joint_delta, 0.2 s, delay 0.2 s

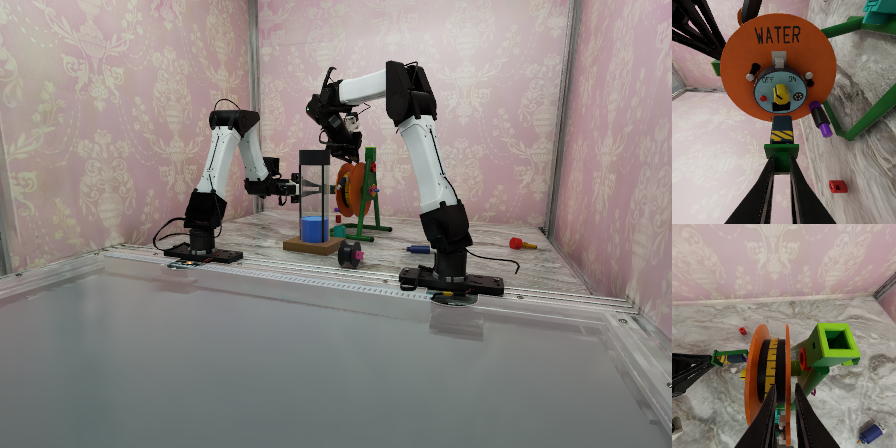R joints 57 113 110 -59 47 50, 355 16 243, 79 -13 -60, -12 -99 5, 19. L joints 3 120 57 58 79 92, 428 161 141, 24 -97 -3, -6 2 -100, 15. Camera -796 -343 273, 92 33 -19, 34 -94 0

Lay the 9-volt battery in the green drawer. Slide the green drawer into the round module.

R492497485519493493501 L500500500500500500485
